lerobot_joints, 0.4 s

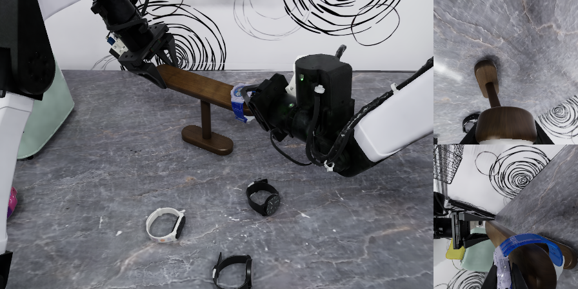R joints 35 93 34 47 0 64, 368 -44 173, 80 56 -20, 11 -46 -88, 15. L joints -14 134 130 -72 25 -73, 477 122 150, 11 -46 -88, 81 -47 35, 46. Camera -198 -20 541, 76 5 -65, 5 -100 -2
{"right_j1.pos": 35.1, "right_j2.pos": 92.9, "right_j3.pos": 34.5, "right_j4.pos": 47.1, "right_j5.pos": -0.1, "right_j6.pos": 64.4, "right_grip.pos": 16, "left_j1.pos": -13.8, "left_j2.pos": 133.9, "left_j3.pos": 130.3, "left_j4.pos": -72.5, "left_j5.pos": 24.9, "left_j6.pos": -72.5, "left_grip.pos": 50}

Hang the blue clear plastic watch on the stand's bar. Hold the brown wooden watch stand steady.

{"right_j1.pos": 37.6, "right_j2.pos": 98.3, "right_j3.pos": 40.4, "right_j4.pos": 48.1, "right_j5.pos": 1.9, "right_j6.pos": 64.5, "right_grip.pos": 10, "left_j1.pos": -13.8, "left_j2.pos": 133.9, "left_j3.pos": 130.3, "left_j4.pos": -72.5, "left_j5.pos": 24.9, "left_j6.pos": -72.5, "left_grip.pos": 44}
